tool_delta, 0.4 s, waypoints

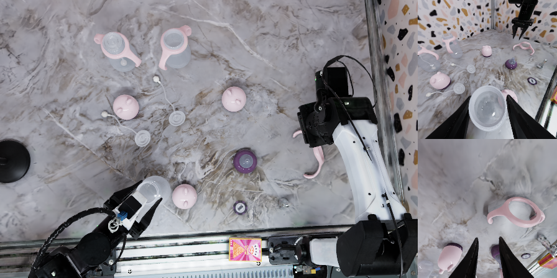R 264 854 116, 0 100 1, 25 1 -97, 33. L -131 784 -47, 59 43 68, 75 1 -66, 55. Camera 943, 1 99 10, 100 -1 0

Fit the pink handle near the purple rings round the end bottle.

R503498548501501502499 L556477535498505502489
